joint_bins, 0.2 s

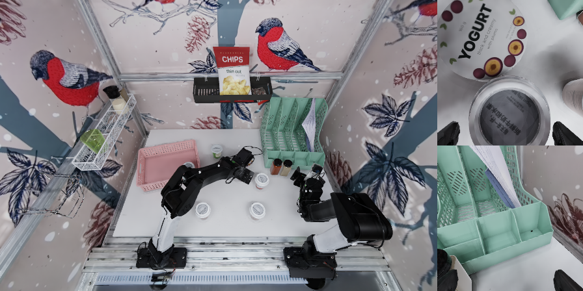R joints -1 88 11 65 23 9, 348 -372 118, 90 -38 -21, -41 -91 -9, 85. L joints -45 120 89 -29 -7 -10, 373 -49 73, 43 -26 -86, -55 -84 -2, 85. Camera -123 64 878, 65 1 -76, 0 -100 -1

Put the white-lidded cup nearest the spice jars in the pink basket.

128 128 128 128 128 128 255 129 133 128 134 129 129 255
